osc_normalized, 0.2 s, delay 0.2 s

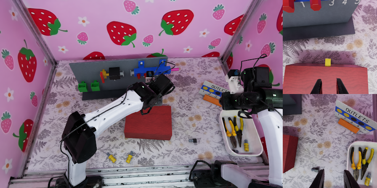R 256 -326 264, 50 0 -87, 0 -100 0, 32. L 341 -27 177, 55 -7 -83, -7 -100 4, 21. Camera -90 42 874, 55 -4 -84, -5 -100 1

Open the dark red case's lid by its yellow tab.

[0.000, 0.000, 0.000, 0.000, 0.000, 0.000, 0.31, 0.054, 0.000, -0.104, 0.004, 0.005, -0.001, 0.13]
